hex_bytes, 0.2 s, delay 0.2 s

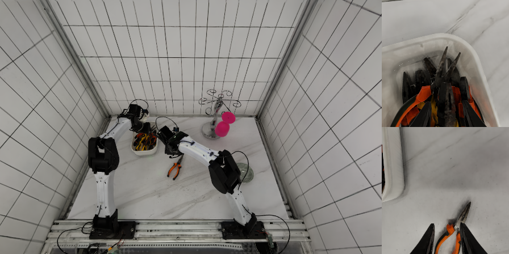R -90 792 495, -10 90 42, 99 11 0, 33. L -280 816 659, 22 89 40, 97 -15 -21, 38. Camera 899, 0 76 65, 100 0 0

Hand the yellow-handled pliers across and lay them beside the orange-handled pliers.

78986E86B7557A997990A7FE7F584B8008008009AF
